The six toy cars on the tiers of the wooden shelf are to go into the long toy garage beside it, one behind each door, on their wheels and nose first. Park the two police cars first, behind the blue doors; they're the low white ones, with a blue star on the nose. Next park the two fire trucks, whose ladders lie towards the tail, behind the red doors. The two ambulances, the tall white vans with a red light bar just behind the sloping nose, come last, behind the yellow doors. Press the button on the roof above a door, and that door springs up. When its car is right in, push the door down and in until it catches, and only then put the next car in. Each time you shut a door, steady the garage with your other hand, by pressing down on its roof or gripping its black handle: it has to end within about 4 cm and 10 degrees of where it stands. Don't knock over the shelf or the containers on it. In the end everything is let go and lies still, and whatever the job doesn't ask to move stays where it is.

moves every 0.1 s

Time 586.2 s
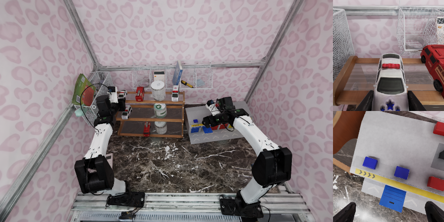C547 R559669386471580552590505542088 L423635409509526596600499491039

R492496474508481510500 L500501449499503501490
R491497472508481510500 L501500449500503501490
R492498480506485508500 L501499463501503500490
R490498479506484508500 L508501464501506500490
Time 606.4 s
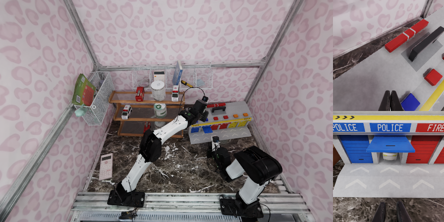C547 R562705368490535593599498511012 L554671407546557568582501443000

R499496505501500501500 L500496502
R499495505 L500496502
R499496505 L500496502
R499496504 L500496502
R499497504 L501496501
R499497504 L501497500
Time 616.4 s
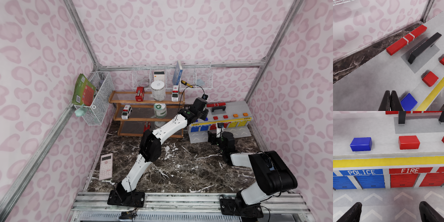C547 R571694383493539592600501507072 L553667407547555569583501444000

R502492496488497498460 L493506485503494498540
R504479497485497498460 L486505473504492497540
R504463499487497498467 L488490465507492494540
R504472498490498498476 L494477474508494492540
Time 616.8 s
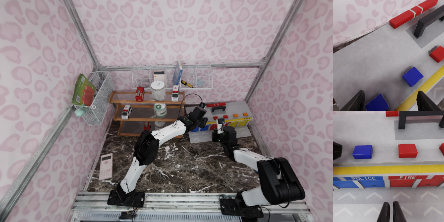C547 R571687383492548587600501508002 L548677398540559570585504448073

R503482493488497498500 L494473476509493491525
R504488490486497497500 L489480475508492492508
R505480493488497498500 L484493470506491495500
R505470498490497498500 L485496465505492496500
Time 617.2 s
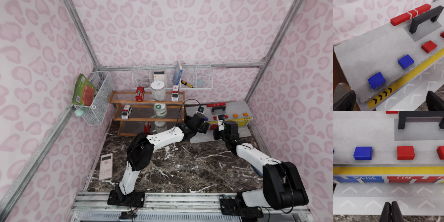C547 R572684383492559580599500510000 L544674388538554575588503453088

R505470499490497498500 L486494464506493495500
R505475499487497498500 L483494462506493495500
R504485497489498498500 L488491475506494495500
R504491501488498498500 L483492479506494494500
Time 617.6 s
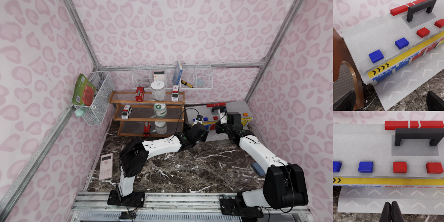C547 R573675385491564576599500511000 L540675377536551579590504457088

R504493505486498498500 L476496480506493494500
R505488511486497498500 L469502475505493496500
R505486515487497498500 L466499482506493496500
R504491514486497498500 L463496492506493496500
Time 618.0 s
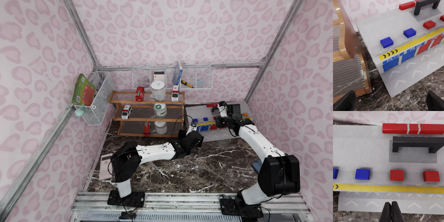C547 R574671391492572569599499513000 L530677370532548582592504461088

R503498514485497498500 L456498500506492496500
R502502506487498499500 L468497502505494496500
R503502508489498499500 L466499505505494497500
R503501512490498499500 L463500506505494498500
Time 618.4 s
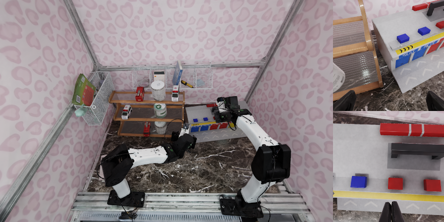C547 R575672397492580560599500514000 L519678369529544585594503466088

R503498522492498499500 L455504505505494500500
R503505519493498499500 L453504505505494500500
R503512512494498499500 L454503505505495498500
R503514507495499500500 L459503504505496498500
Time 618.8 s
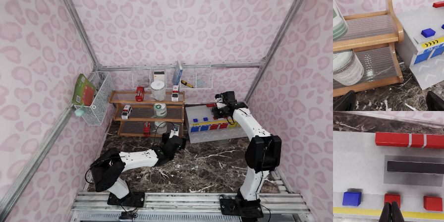C547 R575675404492583555599499515000 L504680370524542588596504472088

R502517503496499500500 L459504504505497498500
R502519500 L461504503504498498500
R501521498498499500500 L461505502504498498500
R502520494496500500500 L461504502504498498500
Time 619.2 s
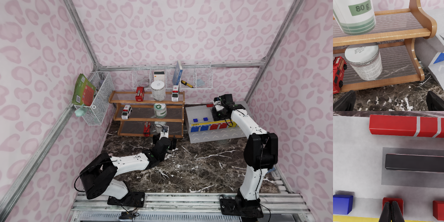C547 R576682404492585552599499515000 L490682371519539590598503478088

R501513493496500500500 L461505502505498498500
R501512491494500500500 L463505502505498499500
R502512491494500500500 L463502504506499498500
R502511491494500500500 L463498506508499496500
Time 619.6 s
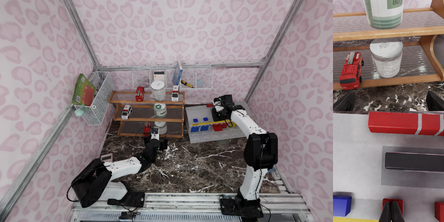C547 R576683404492585552599499515000 L476684372514535593599502484089

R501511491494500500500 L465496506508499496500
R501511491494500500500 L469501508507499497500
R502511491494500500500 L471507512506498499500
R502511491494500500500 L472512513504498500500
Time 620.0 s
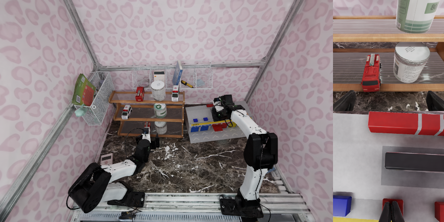C547 R576683404492585552599499515000 L462685376508530595600500492089

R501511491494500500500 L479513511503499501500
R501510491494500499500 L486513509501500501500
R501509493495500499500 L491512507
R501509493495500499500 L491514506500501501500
